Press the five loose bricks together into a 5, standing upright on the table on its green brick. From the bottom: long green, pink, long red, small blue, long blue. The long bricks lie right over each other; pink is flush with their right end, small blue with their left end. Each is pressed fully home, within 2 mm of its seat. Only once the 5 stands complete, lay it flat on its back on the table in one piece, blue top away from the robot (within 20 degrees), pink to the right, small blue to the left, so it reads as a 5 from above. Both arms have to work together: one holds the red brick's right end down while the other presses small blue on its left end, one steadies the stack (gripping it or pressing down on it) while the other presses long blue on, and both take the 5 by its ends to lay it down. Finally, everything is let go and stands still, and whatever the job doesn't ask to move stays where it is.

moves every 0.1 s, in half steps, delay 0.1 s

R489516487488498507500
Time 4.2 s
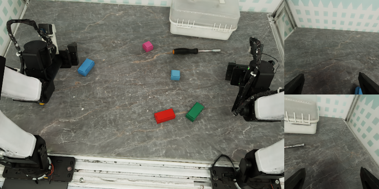C560 R597652368535535587593480470092 L432649385504531595600494498092

R478530473475496516500
R453526451464496535482
R430516439457496549482
R405508424446502564490
R394514411433508573500
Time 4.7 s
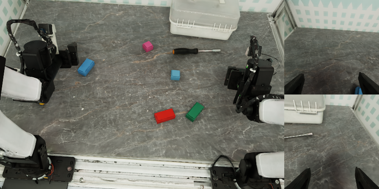C560 R589653362525551582597491476075 L432649385504531595600494498092

R388530391417518572500
R391540373404528567500
R392540365398538555500
R396534365395548543500
R405530374402554529500
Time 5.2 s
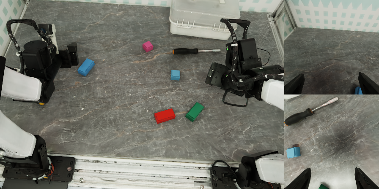C560 R565652349501586550593518468074 L432649385504531595600494498092

R416524382409558516500
R441522402426552505500
R458520421442546500500
R484516443462534497500
R497510460476524496500
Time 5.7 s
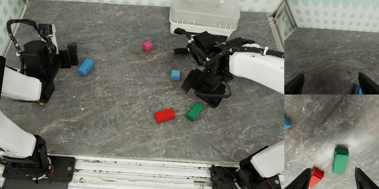C560 R548657335498600507580506440074 L432649385504531595600494498092

R504502474486514495500
R505498484490508497500
R505498486492504497500
R505498488494504496500
R505496488494504496500
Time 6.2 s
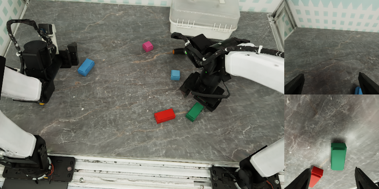C560 R547658333498600501576503435074 L432649385504531595600494498092

R505498488494502494500
R505496490494502496500
R504498494
R504498498
hold
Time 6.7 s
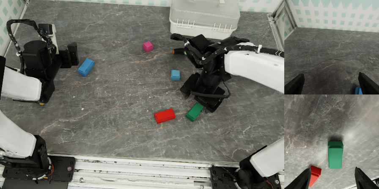C560 R548658331499600498575500434074 L432649385504531595600494498092

hold
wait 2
R500510502502498500500
R500520502
R502536498
R506550494
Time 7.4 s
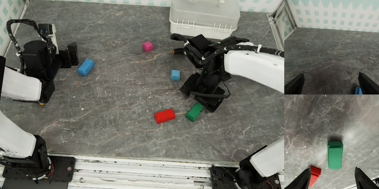C560 R548659331499600498575500434074 L432649385504531595600494498092

R505556492
R504554498
R500544502
R500536502
R500524502
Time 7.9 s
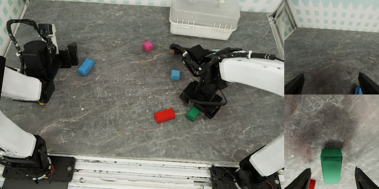C560 R549667330500600497575498434074 L432649385504531595600494498092

R500516502
R502512500
R502512498
R504512496
R504512494
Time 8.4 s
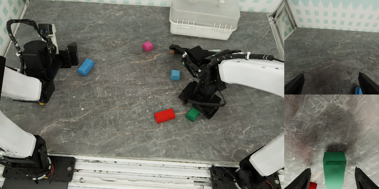C560 R548668330499600499575500434074 L432649385504531595600494498092

R504510494
R502506498
hold
hold
hold
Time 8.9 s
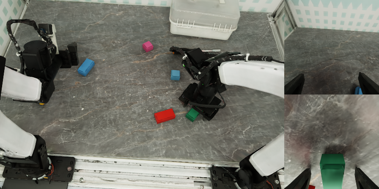C560 R548670330499600499575500434074 L432649385504531595600494498092

hold
hold
R502500498500500498460
R502500498500500498460
R502500498500500498460
R502500500500500498465
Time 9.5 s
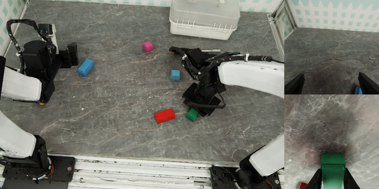C560 R548670330499600499575500434033 L432649385504531595600494498092

R504500500500500498470
R502500500500500498470
R502500500500500498470
R504492496498500498490
R506482494
R504460496496498498490
R500440498498496498490
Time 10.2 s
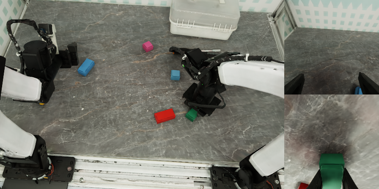C560 R549670329500600498575498434031 L432649385504531595600494498092

R479426515502480502490
R464422527504464504490
R442438534504436506490
R429458539502416504490
R419482542498400500490
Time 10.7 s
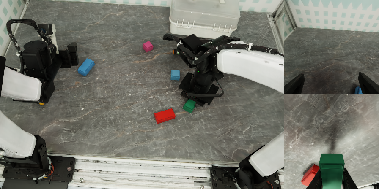C560 R542659334500600500587500450031 L432649385504531595600494498092

R413490546498390500490
R411490552500386502490
R411488552500384504490
R411490552500382504490
R411492550500382502490
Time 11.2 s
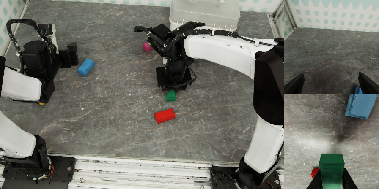C560 R525659344501600499599499515031 L432649385504531595600494498092

R409494548500380502490
R409496548500380502490
R415500546500388502490
R423506541500394502490
R444518528498416502490
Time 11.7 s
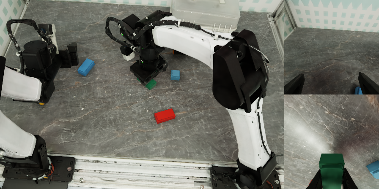C560 R506660356500600502566498575031 L432649385504531595600494498092

R459528517498436502490
R480536503496460500490
R488536501494476500490
R490528501496488502490
R490526501496494504490
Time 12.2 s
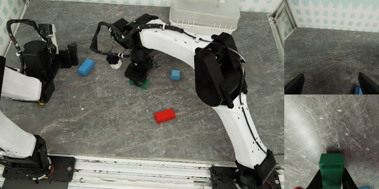C560 R502667358503600500539499592031 L432649385504531595600494498092

R490518501496496504490
R490516501496498504490
R490512499496498504490
R490508501496498506490
R490506501498498506490
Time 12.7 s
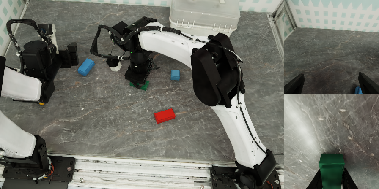C560 R502669358504600499537499593031 L432649385504531595600494498092

R490506501498498506490
R490506499498498506490
R492506499
R494506498
R494506498
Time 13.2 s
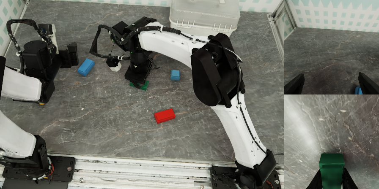C560 R501669358503600500536499593031 L432649385504531595600494498092

R496502498
R498498498498500502490
R498490498
R500484498
R500480498500500500538
R498476500500500500538
R500472498500500500531
R502468498
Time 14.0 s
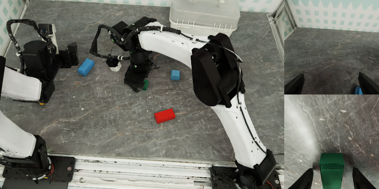C560 R501669358503600500536499593067 L432649385504531595600494498092

R504458496
R504442496498500498500
R500422500
R498412502502500502500
R516428501500498500506
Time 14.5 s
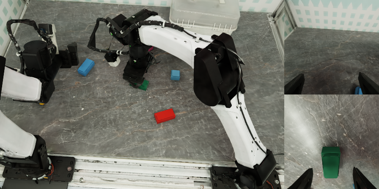C560 R500662359502600501536498593067 L432649385504531595600494498092

R536446500498494498506
R567460507496488498500
R590462520498484500500
R616462528500478504500
R619458538505472510500
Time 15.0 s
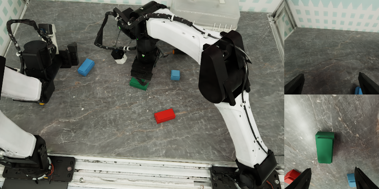C560 R510660360506600496531502595073 L432649385504531595600494498092

R609460539509468511500
R597466539511466513500
R572476529509470511500
R552484523509474509500
R523482514509480509500
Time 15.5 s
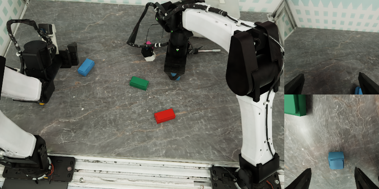C560 R533661367505600496518504598073 L432649385504531595600494498092

R507480508509486509500
R496470506509492509500
R494462504509496509500
R492458503507498508500
R492458501507500508500
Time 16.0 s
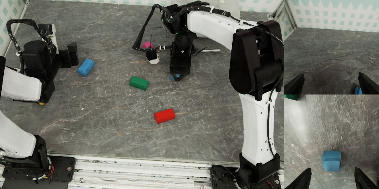C560 R536664368504600496511503599073 L432649385504531595600494498092

R494458500507500508500
R494458500507500508500
R496462500504500506500
R498476498
R500490498
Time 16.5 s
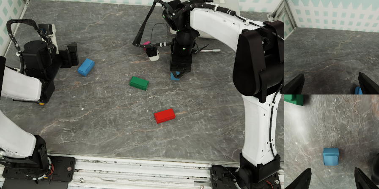C560 R535659368501600500510500599073 L432649385504531595600494498092

hold
hold
hold
hold
R500504500
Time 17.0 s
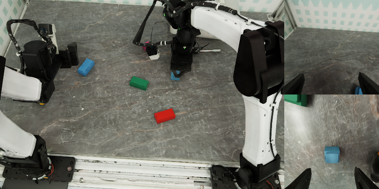C560 R535658368501600499510501599073 L432649385504531595600494498092

R500506500
R500506500
R500506500
R500504500
R500506500
R500504500
R500504500
R500504500
R500504500
R500504500
R500504500
R498514502502500500500
R496522502
R496536500
R500548496500498500500
R502552496
R500552498
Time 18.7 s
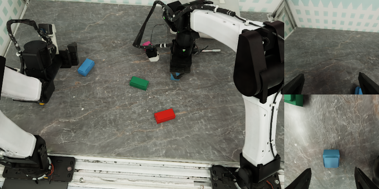C560 R535662368500600500510500599073 L432649385504531595600494498092

R498544502
R498540500
R500530498
R500522498
R500516498
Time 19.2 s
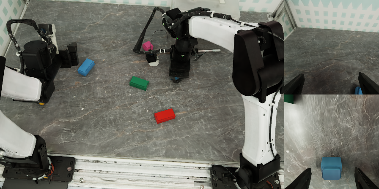C560 R535667368500600501510499599073 L432649385504531595600494498092

R502516496
R502516494
R502516494
R502514494
R502508496
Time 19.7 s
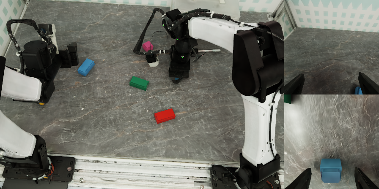C560 R535668368500600501510499600073 L432649385504531595600494498092

R500504498
hold
hold
R500500498498500500460
R500500498498500498460
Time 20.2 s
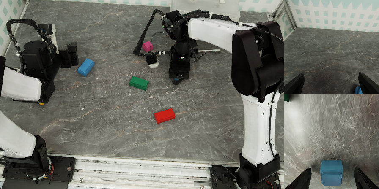C560 R535669368500600500510500600064 L432649385504531595600494498092

R500500498498500498460
R500498498498500500466
R500496500498500500469
R500496500498500500470
R500496500500500500470
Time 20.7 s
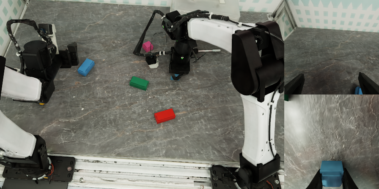C560 R535670368501600500510500600031 L432649385504531595600494498092

R500488496498500500490
R502480494
R498458494
R492440499
R469428492504504502490
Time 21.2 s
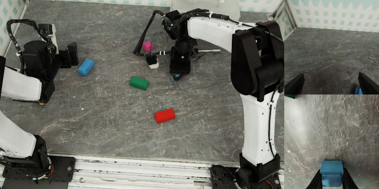C560 R536668366502600497509503600031 L432649385504531595600494498092

R448428479506508502490
R419442453504512502490
R399454437504518502490
R387462432506524504490
R383464432508528503490
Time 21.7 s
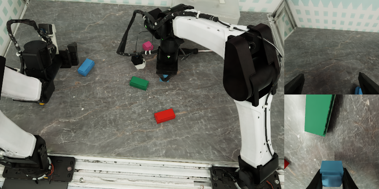C560 R521661359503600496510504599031 L432649385504531595600494498092

R381468436508532505490
R379474438508534505490
R381488438504534504490
R383502436502534502490
R392512441502534502490
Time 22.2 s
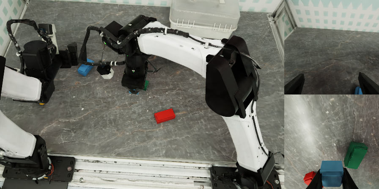C560 R495657344500600500520500598031 L432649385504531595600494498092

R398514447502532504490
R423522463502530504490
R444530478502526504490
R473538492502520500490
R488540507502514500490
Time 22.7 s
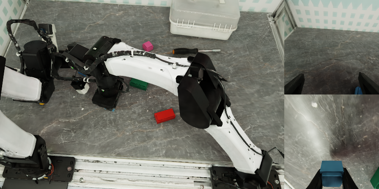C560 R478663332501600499531501595031 L432649385504531595600494498092

R493532513504510502490
R495526512504508502490
R497522510502506502490
R497518510502506500490
R497514510
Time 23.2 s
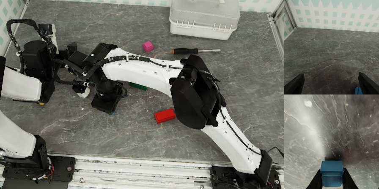C560 R477668331502600498534501594031 L432649385504531595600494498092

R497510510504504502490
R495504512504504504490
R495502512504504504490
R495502512504504504490
R497502510504504504490
R497502510504504504490
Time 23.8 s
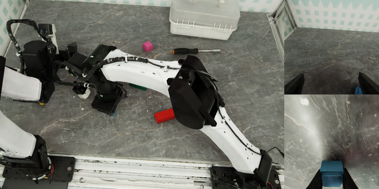C560 R478669331503600497534501594031 L432649385504531595600494498092

R497502510
R498496506502502502490
R500492504
R500484502500500500490
R502476500
R500472498500498500537
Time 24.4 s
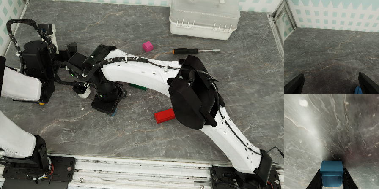C560 R477669331503600498536501593031 L432649385504531595600494498092

R502470498500498500537
R504466496500498500531
R506464496
R504444496
R502424498502498504500
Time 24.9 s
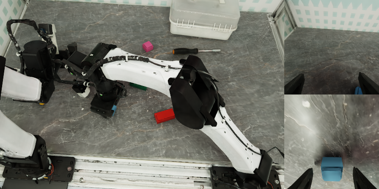C560 R477667331503600497536501593067 L432649385504531595600494498092

R500410500505500510500
R506408500507502510500
R536410502507512512500 L514508501492504503500
R559406506507524516500 L526518500484508505500
R607420509507542516500 L561518510473520512482
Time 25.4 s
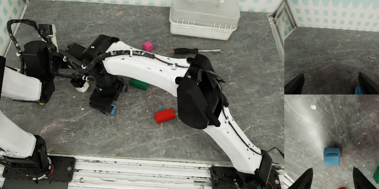C560 R479659331501600499538501593067 L433650384504533594600494498092

R629436515507556518500 L592510520467530516482
R643456516509566517500 L620504528461540523490
R642462518509570519500 L632512525456546527500
R636466519511570519500 L636530519448550532500
R636468519511570519500 L635548511440552534500
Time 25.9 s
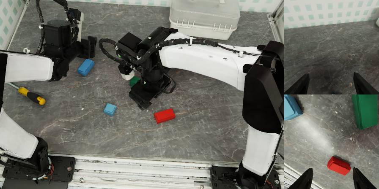C560 R512653332499600499570501571067 L455646392521548585597502475075

R639470516513570519500 L635554503438554536500
R643472514511570517500 L634550497440556534500
R631474513511562515500 L634546493440558534500
R615476514511556513500 L630544489440560534500
R579482509509538509500 L626542491444558532500
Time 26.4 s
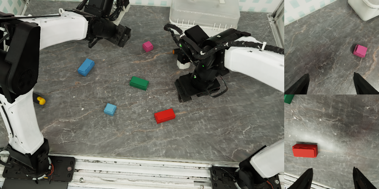C560 R543651334493600506595504530067 L486649402534574558582508443075

R550484505509524507500 L617542488448558532500
R520486503506510506500 L593546482456548527500
R504486500506502506500 L568550475463540523500
R498484500506500506500 L527552460467526518500
R498486500506500506500 L501548458473518514500
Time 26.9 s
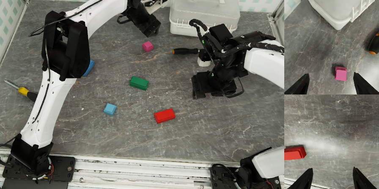C560 R552650335493599508598506516067 L511652410537586534560506421075

R498484500506500504500 L489538459477510510500
R498484500506500504500 L492526470484508505500
R498486500 L499518480490506503500
R498492500 L501516484492504501500
L499516484492504501500
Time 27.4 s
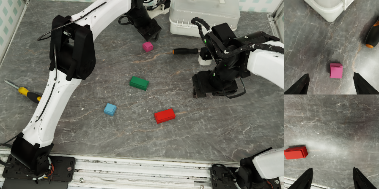C560 R552649335491599511598507516068 L511655406535590527557503418075

L499516486492504501500
L499514488492502503500
L499510490494502502500
L500510494
hold
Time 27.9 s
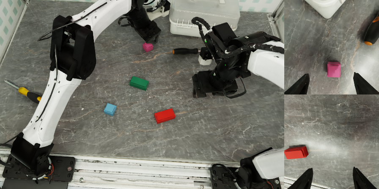C560 R552648335491599511598507516068 L510657404534591523555500417075

hold
hold
L500498504
L500496504
L500496502
hold
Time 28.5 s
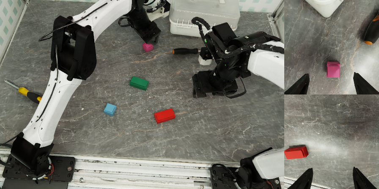C560 R552648335491599511598507516068 L510657404534591522555500417075

hold
hold
L502510500502500498500
L502520500502502498500
L500536498
L502532498506504496500
